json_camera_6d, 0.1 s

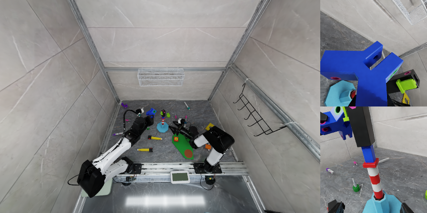R 105 158 852, -81 -44 38, 57 -48 67, 68. L -70 82 783, 39 -45 80, 72 -39 -57, 28. Camera 910, 0 -65 -76
{"right": {"position": [0.105, 0.158, 0.852], "rotation": [0.114, -0.757, -0.644, 0.570, -0.481, 0.666], "gripper": 0.068}, "left": {"position": [-0.070, 0.082, 0.783], "rotation": [-0.567, -0.806, -0.170, 0.723, -0.388, -0.571], "gripper": 0.028}}

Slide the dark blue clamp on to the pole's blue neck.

{"right": {"position": [0.108, 0.159, 0.848], "rotation": [0.127, -0.761, -0.636, 0.580, -0.463, 0.670], "gripper": 0.069}, "left": {"position": [-0.068, 0.115, 0.796], "rotation": [-0.392, -0.877, -0.277, 0.874, -0.261, -0.409], "gripper": 0.000}}
